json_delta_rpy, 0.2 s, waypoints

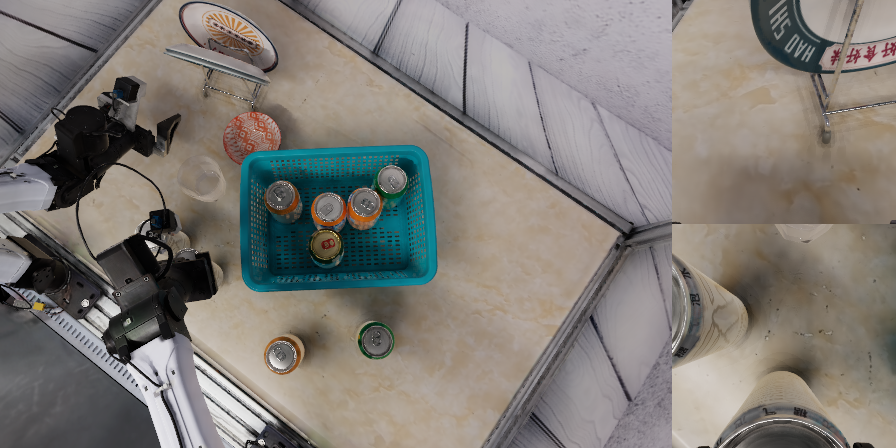R 188 63 148, 29 28 -91, 71 -71 1, 57. L 382 336 85, 87 13 -48, 11 -99 -6, 88. Camera 277 -188 960, 15 11 -98, 59 -81 0

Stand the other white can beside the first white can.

{"right": {"position": {"x": 4.8, "y": 15.6, "z": 11.9}, "rotation": {"roll": 6.1, "pitch": -4.1, "yaw": -1.7}, "grip": 0.48}, "left": {"position": {"x": 0.1, "y": 0.0, "z": 0.1}}}
